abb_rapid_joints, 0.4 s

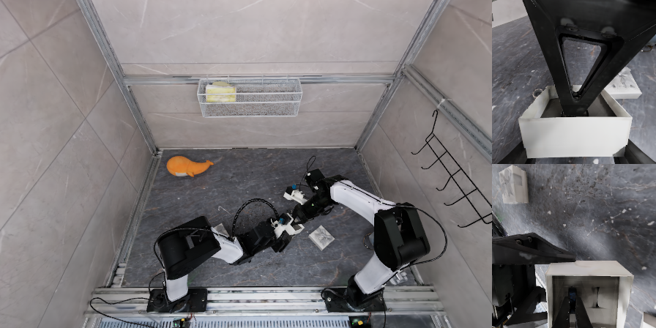R joints 19 97 64 -57 -37 -13, 247 -115 109, -19 57 -80, 46 -67 -58, 7. L joints -62 104 36 43 -5 -2, 229 -89 82, 50 -75 -43, -83 -56 1, 69. Camera -122 67 901, 64 0 -76, 0 -100 0
T_ROB_R: MoveAbsJ [18.6,96.6,64.2,-57.2,-36.7,-12.9], vmax, fine, tool0;
T_ROB_R: g_MoveTo 7.4;
T_ROB_L: MoveAbsJ [-61.8,104.4,36.3,42.5,-4.7,-2.3], vmax, fine, tool0;
T_ROB_L: g_MoveTo 68.5;

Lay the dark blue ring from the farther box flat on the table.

T_ROB_R: MoveAbsJ [8.1,104.8,78.5,-71.7,-37.4,-26.4], vmax, fine, tool0;
T_ROB_R: g_MoveTo 2.9;
T_ROB_L: g_MoveTo 65.9;
